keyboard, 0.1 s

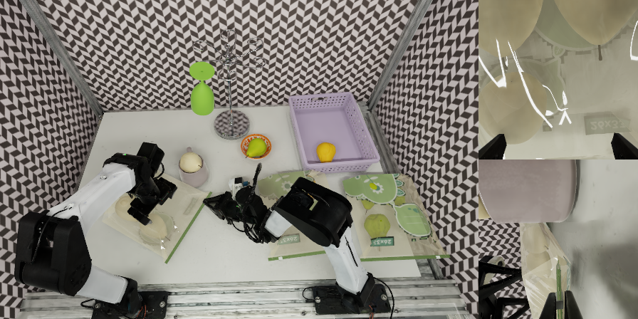R -121 820 375, -87 30 39, 27 95 -15, 6. L -263 777 338, 2 100 0, 54 -1 84, 92. Camera 861, -2 83 55, 100 2 0

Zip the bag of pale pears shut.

R> a1 r1 x1
